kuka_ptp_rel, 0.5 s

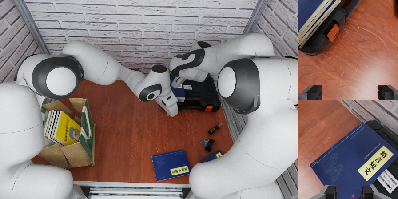R joints -12 14 17 -126 12 148 -9, 584 -235 202, 15 20 -97, 76 -65 -2, 29. L joints -5 34 -40 -115 22 144 45, 434 -136 136, -5 -16 -99, -83 -54 13, 69. Camera -115 -40 891, 63 -1 -78, 1 -100 3

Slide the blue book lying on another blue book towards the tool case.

R: PTP_REL {A1 0.95, A2 1.11, A3 -0.88, A4 -0.08, A5 -0.43, A6 1.06, A7 0.70}
R: GRIP(29.9)
L: PTP_REL {A1 -15.28, A2 -5.53, A3 2.86, A4 -11.65, A5 -5.02, A6 5.70, A7 -38.63}
L: GRIP(66.9)
